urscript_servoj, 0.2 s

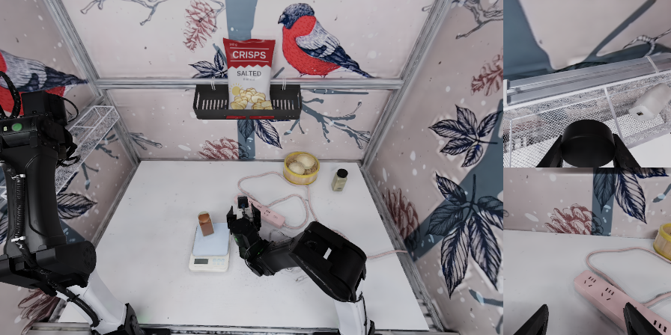R joints 53 115 51 48 43 10, 384 11 110, 97 16 -20, 16 -99 0, 70. L joints 19 103 136 -84 -36 -44, 333 517 393, 29 72 -63, 95 -29 11, 42. Camera -88 -37 802, 70 2 -71, 2 -100 -1
servoj([0.9202, 1.9998, 0.8947, 0.8382, 0.7505, 0.1681]) # right
rq_move(67) # right
servoj([0.3237, 1.7914, 2.3756, -1.4645, -0.6216, -0.7738]) # left
rq_move(141) # left

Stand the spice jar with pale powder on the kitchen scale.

servoj([0.8078, 1.9785, 0.8600, 0.8126, 0.6240, 0.1347]) # right
rq_move(64) # right
servoj([0.4038, 1.7685, 2.3750, -1.3517, -0.5243, -0.6570]) # left
rq_move(255) # left
